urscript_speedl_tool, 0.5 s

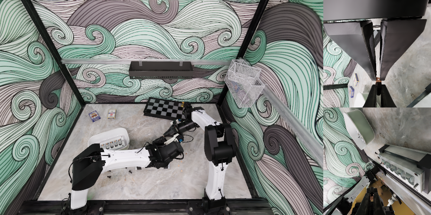R 30 695 453, -88 44 -19, 48 78 -40, 6. L 8 698 429, -2 45 89, 45 80 -40, 7. Camera 854, 1 72 69, 100 -1 0

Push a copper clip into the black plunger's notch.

speedl(in_tool([0.002, -0.002, 0.000, 0.00, -0.06, -0.01]), a=5) # right
rq_move(255) # right
speedl(in_tool([0.000, 0.001, 0.000, -0.01, 0.00, 0.01]), a=5) # left
rq_move(255) # left
